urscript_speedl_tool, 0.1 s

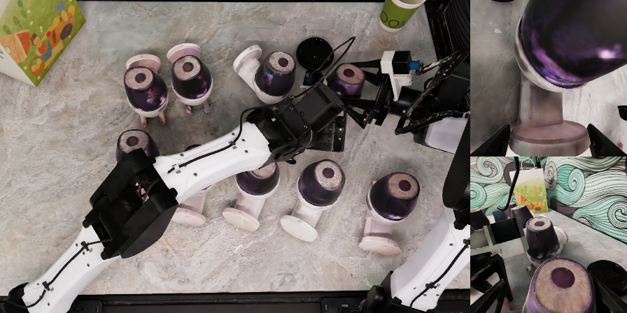R 243 712 438, -91 8 40, 40 9 91, 91. L 203 775 366, 54 74 40, 84 -45 -29, 80. Camera 828, 2 93 37, 100 -2 0

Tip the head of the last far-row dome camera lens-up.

speedl(in_tool([0.048, -0.006, -0.020, -0.02, -0.03, 0.01]), a=5) # right
rq_move(7) # right
speedl(in_tool([0.001, 0.006, -0.002, 0.00, 0.03, -0.01]), a=5) # left
rq_move(1) # left
